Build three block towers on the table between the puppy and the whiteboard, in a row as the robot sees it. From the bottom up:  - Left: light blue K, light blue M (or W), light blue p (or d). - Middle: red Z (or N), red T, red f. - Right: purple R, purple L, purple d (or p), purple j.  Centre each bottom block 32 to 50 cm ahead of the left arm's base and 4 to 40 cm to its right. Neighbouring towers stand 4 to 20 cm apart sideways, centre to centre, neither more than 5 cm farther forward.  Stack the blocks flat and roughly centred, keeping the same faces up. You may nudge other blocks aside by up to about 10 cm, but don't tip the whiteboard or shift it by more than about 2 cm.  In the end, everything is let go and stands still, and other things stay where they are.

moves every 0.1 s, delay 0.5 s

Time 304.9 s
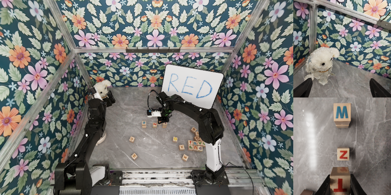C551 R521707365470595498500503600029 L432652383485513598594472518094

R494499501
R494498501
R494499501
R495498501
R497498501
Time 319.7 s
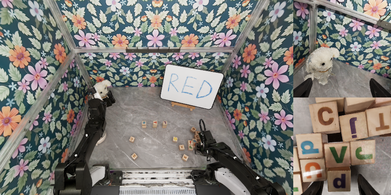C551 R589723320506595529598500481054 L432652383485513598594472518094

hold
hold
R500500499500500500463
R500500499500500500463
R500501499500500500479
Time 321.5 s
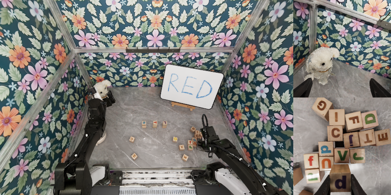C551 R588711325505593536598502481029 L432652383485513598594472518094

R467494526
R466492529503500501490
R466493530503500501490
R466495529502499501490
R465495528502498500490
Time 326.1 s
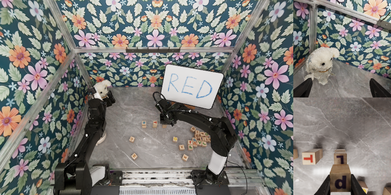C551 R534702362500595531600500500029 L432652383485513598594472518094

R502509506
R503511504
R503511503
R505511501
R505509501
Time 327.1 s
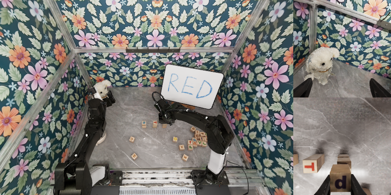C551 R532704365499595532600501500029 L432652383485513598594472518094

hold
hold
hold
hold
hold
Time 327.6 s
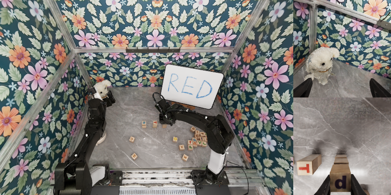C551 R533706365500595532600500500029 L432652383485513598594472518094

R500500499500500500531
R501500499500500500531
R500500500500500500522
hold
hold
hold
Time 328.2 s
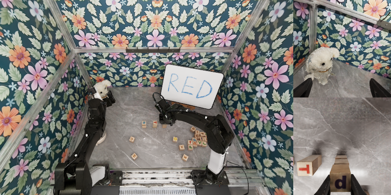C551 R533706365500595532600500501033 L432652383485513598594472518094

R500489500
R500480500
R500466500
R499454501
R508457492501502501500
R518466481500504500500
R529481470500507499500
R533493466500508500500
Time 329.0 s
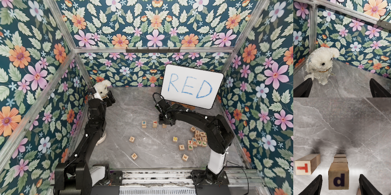C551 R534706364500595531600499501058 L432652383485513598594472518094

R534503465500509500500
R531505468500510501500
R528503473502510502500
R527502475504510503500
R527502475504510503495
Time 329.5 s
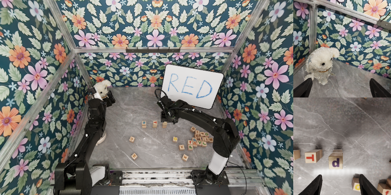C551 R539696359502595531600499497058 L432652383485513598594472518094

R527503474504510503495
R527504475504510503494
R527505474503510503500
R528506474503510503500
R527506474503510503500
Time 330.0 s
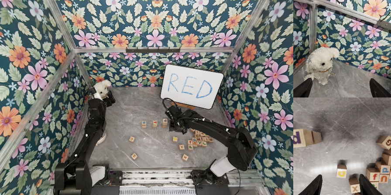C551 R552701345507596529599496488057 L432652383485513598594472518094

R519503483503508502500
R517502485502508502500
R516503486502507501500
R518505483501507501500
R514503487501505501500
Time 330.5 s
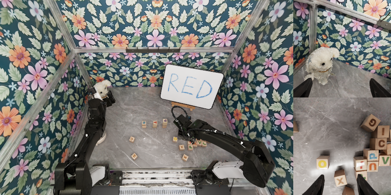C551 R564705334509595529598498478052 L432652383485513598594472518094

R511504490501505500500
R510506491500504500500
R509507491500504500500
R507505493501503501500
R505504495502503501500
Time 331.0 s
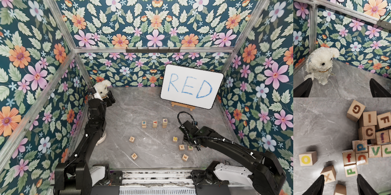C551 R569707329509595530596500472052 L432652383485513598594472518094

R505504496502503501500
R505504496502503501500
R504503497502503501500
R503501499502502501500
R502499500502502501500
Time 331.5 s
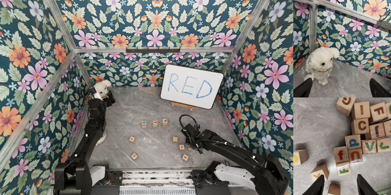C551 R573710325511595529595498469052 L432652383485513598594472518094

R501498501502502501500
R501498500
R501498500
R502498500
R501498500
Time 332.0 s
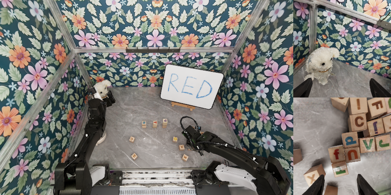C551 R574713324511595529595498468052 L432652383485513598594472518094

R501499499
hold
hold
hold
hold
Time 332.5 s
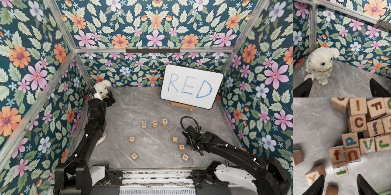C551 R574712324511595530594500467052 L432652383485513598594472518094

R500505498500492500500
R500509496500485500500
R498514496500480500500
R494516499500479501500
R491516502500483502500
R490515503500488503500
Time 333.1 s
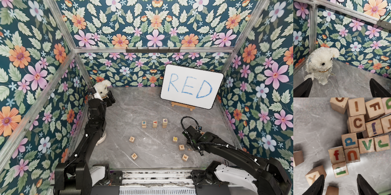C551 R574712324511595530594500467052 L432652383485513598594472518094

R489513505500492504500
R490513504500495504500
R492510507499496504500
R492504512500497504500
R492501517500497504500
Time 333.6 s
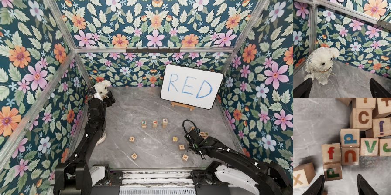C551 R577718322509595531598497483052 L432652383485513598594472518094

R492499518500497504500
R490497520501496504500
R489494521502496505500
R487493521503496505500
R488493520503496505500
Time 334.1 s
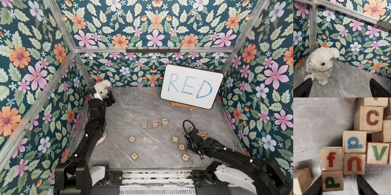C551 R577723324508595531599496485051 L432652383485513598594472518094

R488494520502496505500
R489494520502496505500
R488494519502497505500
R488494515503496505500
R488494513503497505500
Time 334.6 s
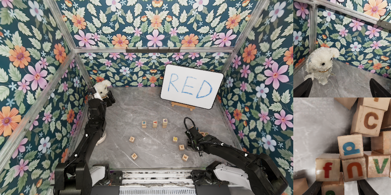C551 R578723327509595530599496485051 L432652383485513598594472518094

R488494511502497505500
R489494510502497505500
R489494510502497504500
R489494510502497504500
R490495509502498504500
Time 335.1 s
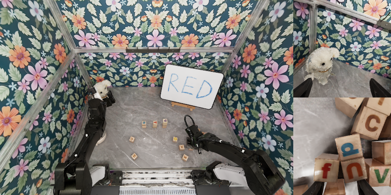C551 R578723330508595530599496486051 L432652383485513598594472518094

R493497506501498503500
R496499502
hold
hold
hold
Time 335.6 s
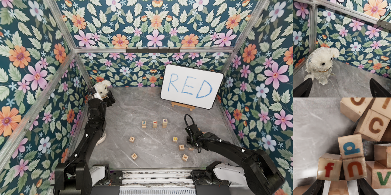C551 R576722332506595531599498487051 L432652383485513598594472518094

hold
R499500503500504499500
R498500506500508499500
R499500505500508499500
R500499506501509499500
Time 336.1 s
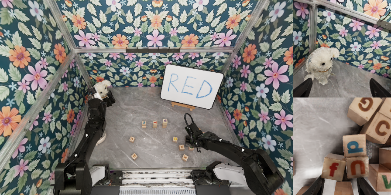C551 R575722333503595532599501489051 L432652383485513598594472518094

R500499506502510499500
R501499506501509498500
R500500507501510498500
R501500507502511498500
R501500505501510498500
R503499503502507498500
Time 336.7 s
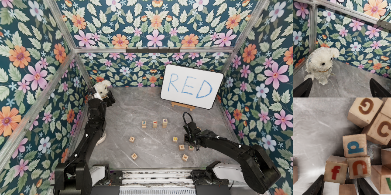C551 R573722335504595530598501482051 L432652383485513598594472518094

R504499502502505497500
R504500500501503497500
R504500499501503497500
R504500499501502497500
R504500499501502497500
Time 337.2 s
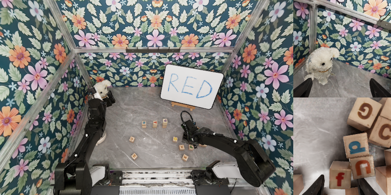C551 R572722337507595529596502473051 L432652383485513598594472518094

R504500499
R503500498
R502501498
R501501498
R501501498
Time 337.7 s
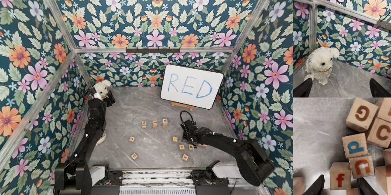C551 R572722338508595530596501471051 L432652383485513598594472518094

hold
R498501498499498501488
R496501498499497501488
R496501498499498501488
R497501498499498501495
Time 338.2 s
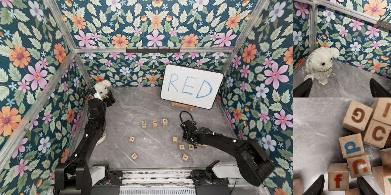C551 R573722338510594531595500469051 L432652383485513598594472518094

R498501499
R498501499
R498501499
R498501499
R498501499499499501482
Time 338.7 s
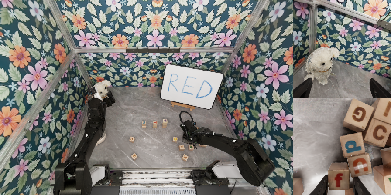C551 R573722337510595531595499470035 L432652383485513598594472518094

R498501499500499501482
R499500499500499501488
R499500499500499501489
R499500499500499501489
R498491499
R498482499
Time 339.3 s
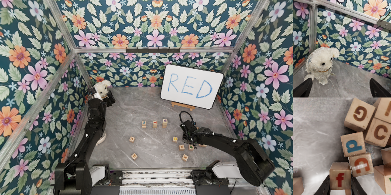C551 R573722337510595531596499471029 L432652383485513598594472518094

R495470500
R492459502501499500490
R486457502501498500490
R484460499500497499490
R479468497499496498490
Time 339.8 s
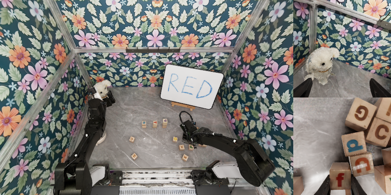C551 R572721337509595530596499471029 L432652383485513598594472518094

R475473498499496498490
R471480501499496498490
R470484505499497497490
R469486510500498497490
R469485514501498498490
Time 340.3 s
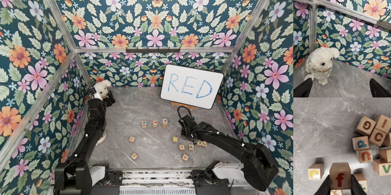C551 R564706339505594532598502479029 L432652383485513598594472518094

R469485518501498498490
R470486520502498498490
R469487521502498498490
R470489521502498498490
R470489522502498497490
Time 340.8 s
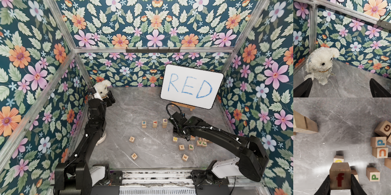C551 R549700340502595530599502488029 L432652383485513598594472518094

R470489523502498497490
R470491523501498497490
R471493522501497497490
R483496515501498497490
R485501512501498497490
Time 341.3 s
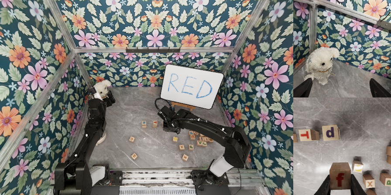C551 R535695348500595531600502494029 L432652383485513598594472518094

R487504511501498496490
R483505514501498497490
R488504511502498497490
R494507508502499497490
R497508506
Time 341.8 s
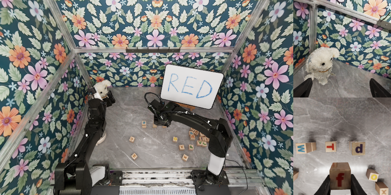C551 R523693355498595531600503497029 L432652383485513598594472518094

R496509507
R495510508
R495510508
R496510508
R496510508
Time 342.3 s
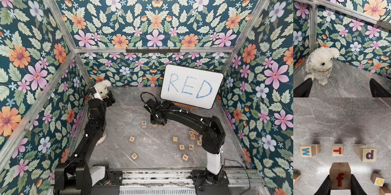C551 R518696358499595530600501500029 L432652383485513598594472518094

R497510507
R499509505
R500507504
R501506504
R502506503
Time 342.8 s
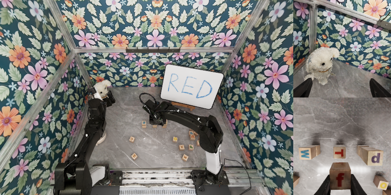C551 R517699359499595530600501500029 L432652383485513598594472518094

R503506503
R503506503
R503505503
R503504502
R502502502
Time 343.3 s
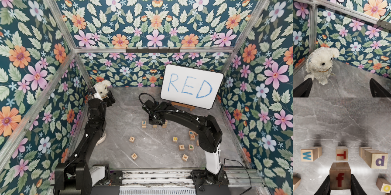C551 R516700360498595531600502500029 L432652383485513598594472518094

hold
hold
hold
hold
hold
R499501504500499501490
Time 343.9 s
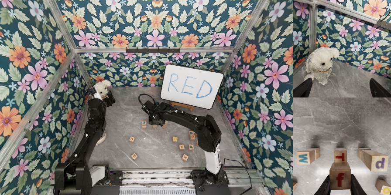C551 R516701361501595532600499500029 L432652383485513598594472518094

R499503509
R499506512
R499507512
R499504511
R499501509
R498501507
R498502506
R499505504
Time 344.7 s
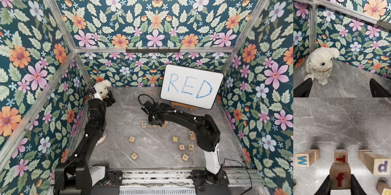C551 R516703361501595532600499501029 L432652383485513598594472518094

R501508503
R502507502
R502505503
R501501503
R501501503
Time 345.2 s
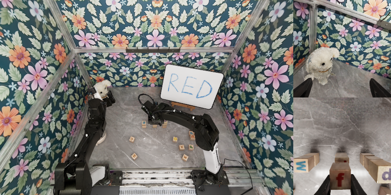C551 R515705364500594533600500501029 L432652383485513598594472518094

R502501502
R501501502
R501501502
hold
hold
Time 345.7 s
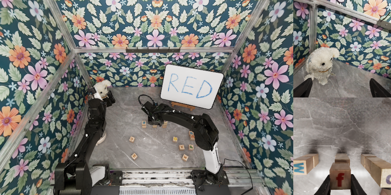C551 R515706364500594533600500501029 L432652383485513598594472518094

R498500499
hold
hold
hold
hold
R500499500500500500531
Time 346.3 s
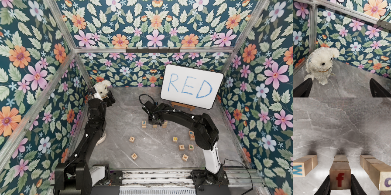C551 R516707364500595532600500501029 L432652383485513598594472518094

R500499500500500500531
R500499500500500500521
hold
hold
hold
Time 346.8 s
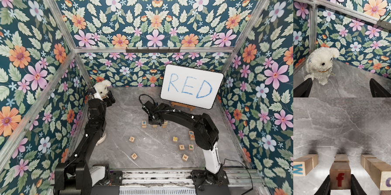C551 R516707364500595532600500501033 L432652383485513598594472518094

R500490500
R500481500
R500468500
R502459499
R512460495500494499500
R522464491499488498500
R532476488499481498500
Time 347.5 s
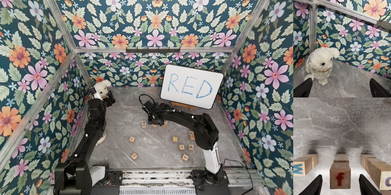C551 R516706364500595532600500501058 L432652383485513598594472518094

R536483487500476500500
R535493487501473500500
R529498490502471502500
R524499492503470503500
R523499493504469504500
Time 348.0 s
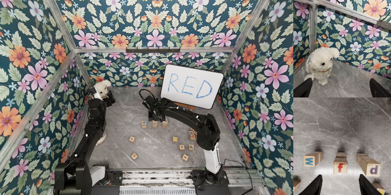C551 R519695364498595531600499509058 L432652383485513598594472518094

R523498494504469505500
R522497494504468505500
R522498493504468504493
R522500492504467504493
R523501490504467504493
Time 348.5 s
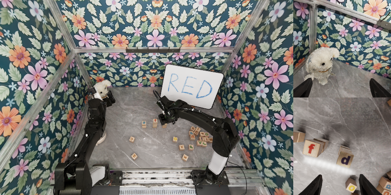C551 R534697360492596526594498535058 L432652383485513598594472518094

R524501490504467504500
R523501489504467504500
R523501489503467504500
R523502488503467504500
R524503486502466504500
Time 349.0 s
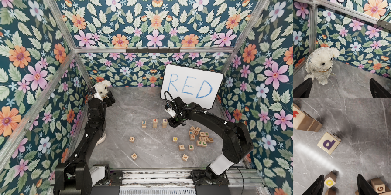C551 R548701357482596520575500566051 L432652383485513598594472518094

R523505482501467503500
R519504482501470503500
R514504482501474503500
R509506484500479503500
R506507485499483503500
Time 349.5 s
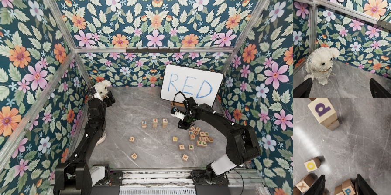C551 R560703356475596514552501586049 L432652383485513598594472518094

R503507486499487503500
R502508487498489503500
R502509487497491503500
R502508489497492503500
R502509488497493503500
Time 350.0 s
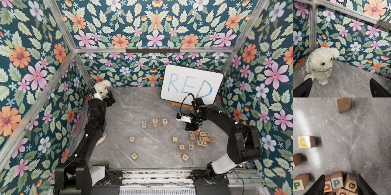C551 R569706354472595509523498597049 L432652383485513598594472518094

R500508489497494503500
R498506489497496504500
R497504491497497504500
R496502491497498504500
R496502491497499503500
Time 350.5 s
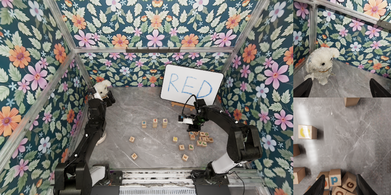C551 R572708353471596506514498599049 L432652383485513598594472518094

R495502491497500503500
R495502491497500503500
R496501492498500503500
R497500495
R498499497
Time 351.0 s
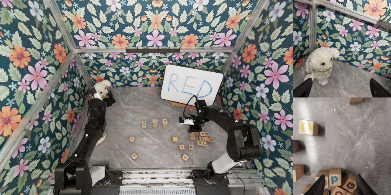C551 R573709353471595505510498599049 L432652383485513598594472518094

R499498499
R500498499
R500498500
R500498500
R500498500
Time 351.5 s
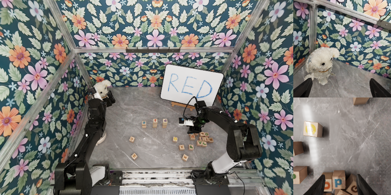C551 R572710351468595502510501600049 L432652383485513598594472518094

R501498500
hold
hold
hold
hold
R500508500
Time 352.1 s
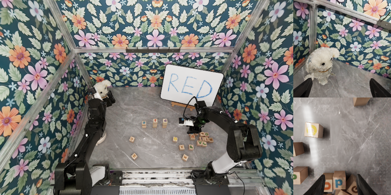C551 R571710351468595503510500600049 L432652383485513598594472518094

R501515499499500499500
R501521500
R501524503
R501525505
R500525506
R500522507
R500519507
